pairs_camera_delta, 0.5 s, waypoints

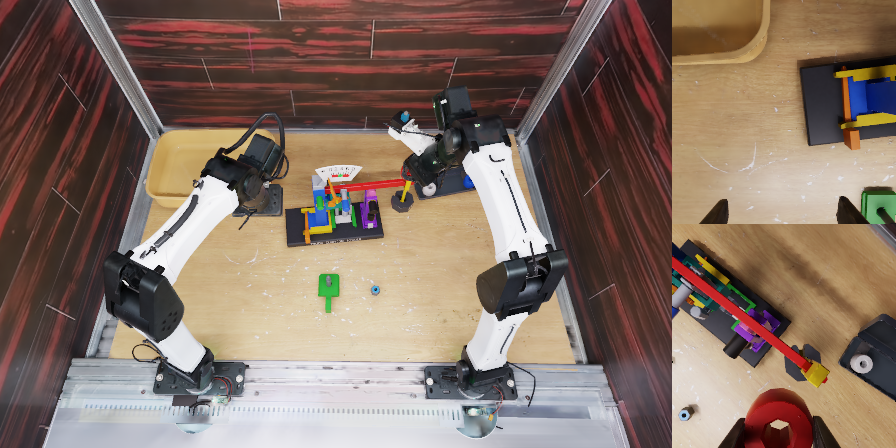R 166 -118 886, -33 13 93, 71 -62 34, 36. L -168 -38 932, -1 16 99, 100 0 1, 60. Camera 981, -1 -49 -87

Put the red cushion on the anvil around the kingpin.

R: position x=-78 y=+73 z=-35 rotation rx=+0.2 ry=-3.1 rz=-5.1 grip=-36 | L: position x=-45 y=-59 z=+83 rotation rx=+3.0 ry=+2.1 rz=+1.8 grip=-1
